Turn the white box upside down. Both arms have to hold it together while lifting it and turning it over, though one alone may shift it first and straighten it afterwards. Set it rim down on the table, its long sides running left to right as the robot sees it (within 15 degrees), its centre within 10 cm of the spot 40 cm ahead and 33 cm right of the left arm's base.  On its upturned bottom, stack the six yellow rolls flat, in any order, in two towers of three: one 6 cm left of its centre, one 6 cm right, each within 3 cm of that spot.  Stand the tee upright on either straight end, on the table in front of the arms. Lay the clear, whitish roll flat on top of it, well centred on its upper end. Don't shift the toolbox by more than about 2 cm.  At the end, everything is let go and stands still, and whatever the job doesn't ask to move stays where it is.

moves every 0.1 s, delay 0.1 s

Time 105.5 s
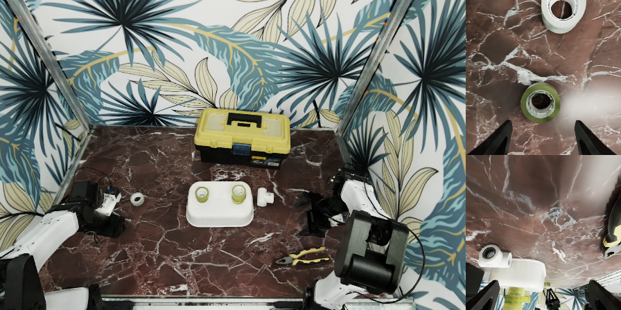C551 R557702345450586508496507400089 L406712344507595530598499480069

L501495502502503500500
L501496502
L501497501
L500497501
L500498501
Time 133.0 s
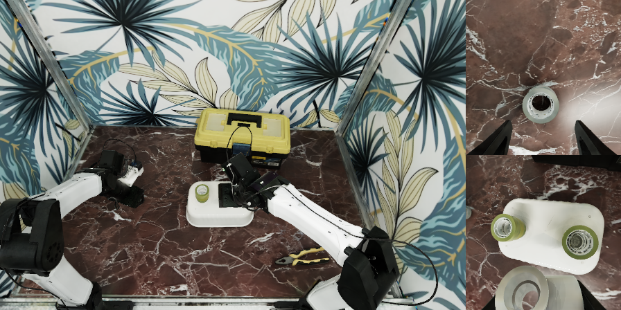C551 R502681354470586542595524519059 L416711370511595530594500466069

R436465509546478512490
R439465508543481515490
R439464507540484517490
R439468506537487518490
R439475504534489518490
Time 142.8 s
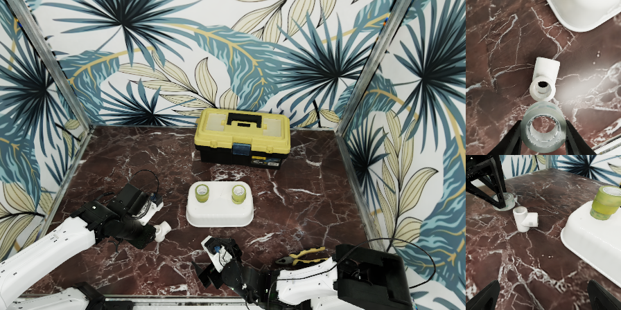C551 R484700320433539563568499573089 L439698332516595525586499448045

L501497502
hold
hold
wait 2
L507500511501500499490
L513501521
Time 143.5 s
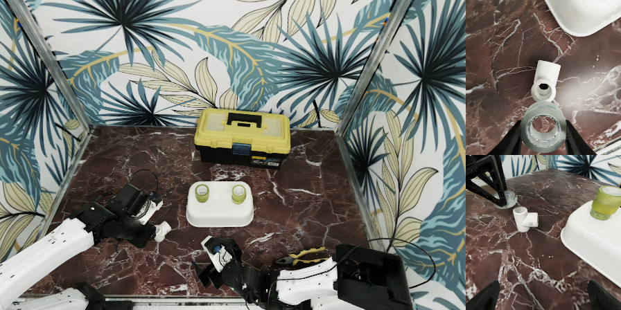C551 R484700320433539563568499573089 L439697333517595527586500449045

L513507521
L511511517
L506511510
L503512505
L500512501
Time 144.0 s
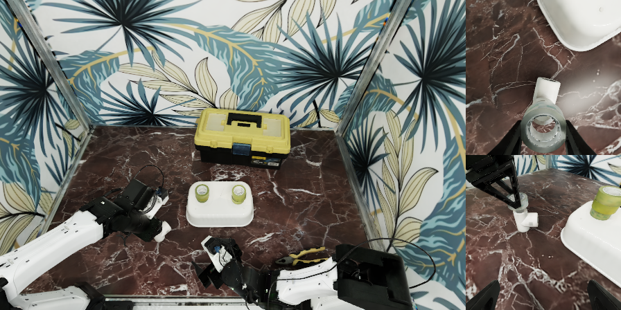C551 R484700320433539563568499573089 L443699339518594529586500449045

L500510500
L500507500
L499507499497500501490
L499507498497500502490
L498507498497500502490
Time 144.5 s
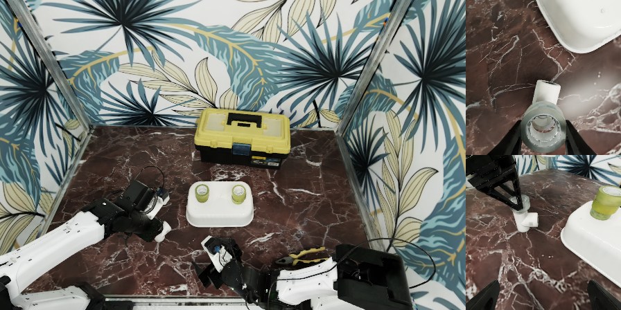C551 R484700320433539563568499573089 L443701339518594530586499449045

L499505498
L499502499
L499502499
hold
hold
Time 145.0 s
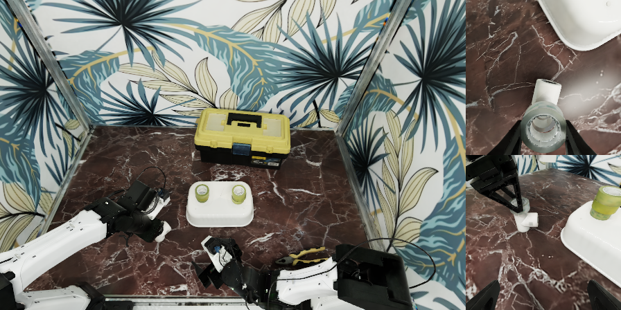C551 R484700320433539563568499573089 L443702339517594528586500449045

hold
hold
L497486496498500501534
L495473492496500502534
L495456492499500501521
L496446493502500498500
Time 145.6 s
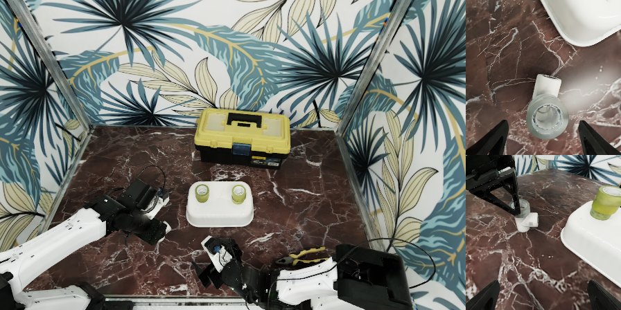C551 R484700320433539563568499573089 L443699338516595526586500449077

L493456488
L491470484
L492486485
L495492490
L499492495
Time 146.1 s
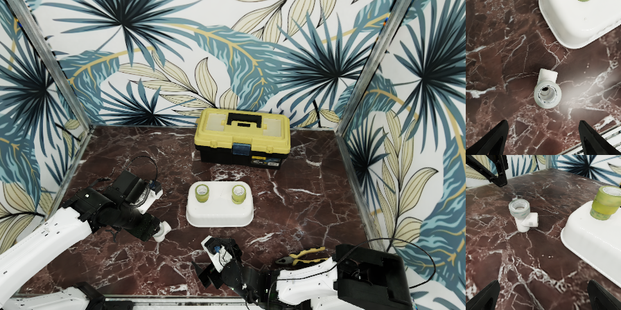C551 R484700320433539563568499573089 L441687335516595528586500449077

L500491498
L501491500
L502490500
L502491501
L501494500
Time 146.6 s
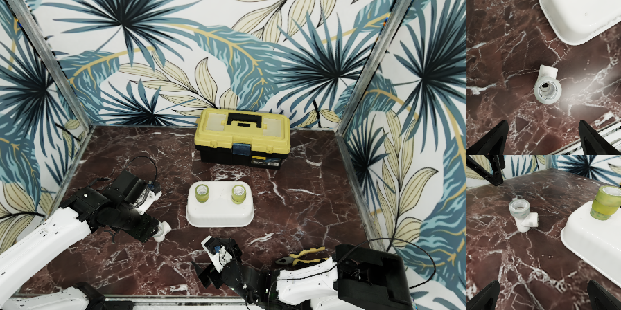C551 R484700320433539563568499573089 L440686335516595527586500449077

hold
hold
hold
hold
L508512508503500498495
L516523517506499496495
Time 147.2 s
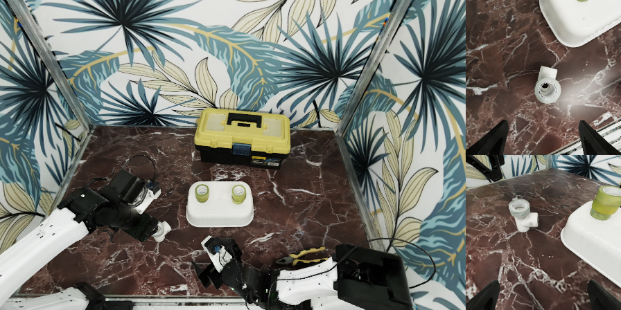C551 R484700320433539563568499573089 L440684335517595528586500449077

L515538515504500498491
L511546510500500501491
L506539508499500502494
L504530507499500501500
L503521508
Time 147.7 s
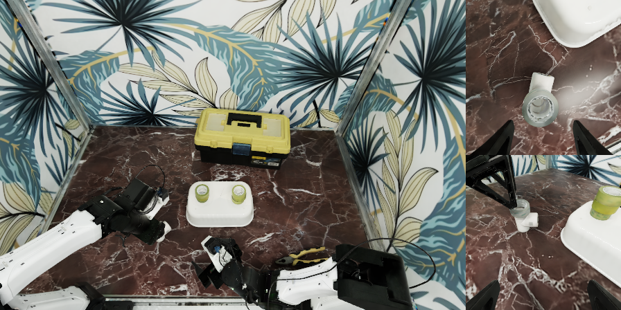C551 R484700320433539563568499573089 L444697336518595527586499448065

L502518507
L500515505
L499512503
L499510502
L498510501
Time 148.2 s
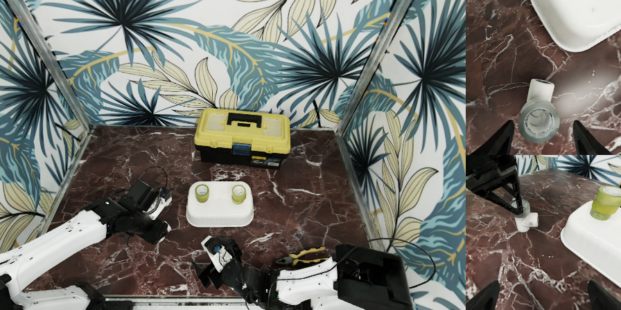C551 R484700320433539563568499573089 L445700338518594528586499448065

L497510500
L497510500
L498508499
L499504500
hold
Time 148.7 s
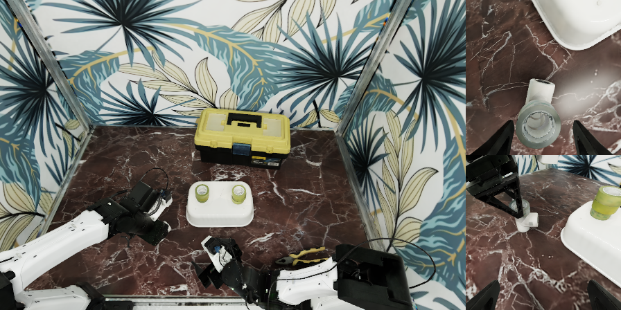C551 R484700320433539563568499573089 L445702338518595527586499448065

hold
hold
hold
L499501500500500501492
L499501500500500501492
L499501500500500500484
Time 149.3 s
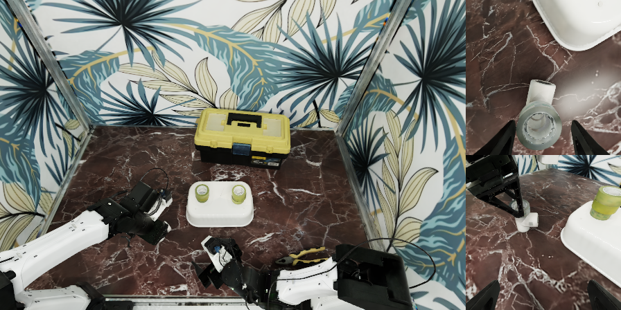C551 R484700320433539563568499573089 L445702338518594528586499448059

L499500500500500500484
L500500499500500500484
L500499500500500500484
L500499500500500500484
L500500500500500500492
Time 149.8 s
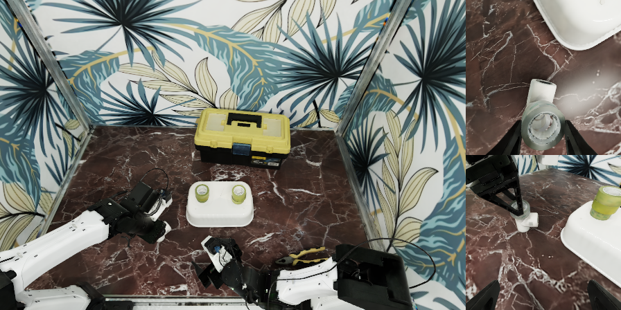C551 R484700320433539563568499573089 L445702338517595528586499449046

L500500500500500500492
L500499500500500500492
hold
L499494498
L499489496498501501490
L497488499499500500490
L495487502501500499490
